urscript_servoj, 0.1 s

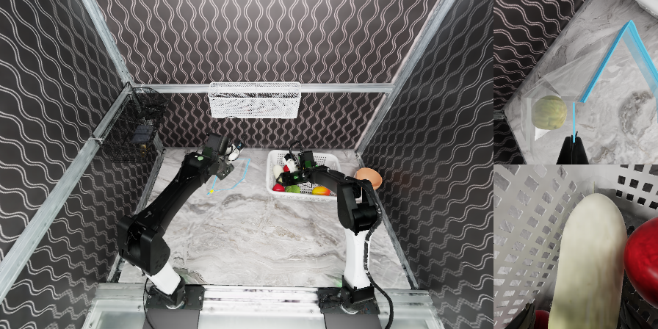R joints 13 126 88 -19 -24 -2, 503 -122 45, 40 51 -77, 44 -84 -32, 69. L joints -24 96 93 -46 -11 30, 427 152 257, 67 -7 -74, -58 -67 -46, 1. Camera -97 38 884, 64 2 -77, 2 -100 -1
servoj([0.2233, 2.1982, 1.5446, -0.3385, -0.4144, -0.0419]) # right
rq_move(65) # right
servoj([-0.4152, 1.6678, 1.6208, -0.8035, -0.2006, 0.5188]) # left
rq_move(252) # left

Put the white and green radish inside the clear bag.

servoj([0.2276, 2.2120, 1.5645, -0.3528, -0.3785, -0.0267]) # right
rq_move(89) # right
rq_move(255) # left
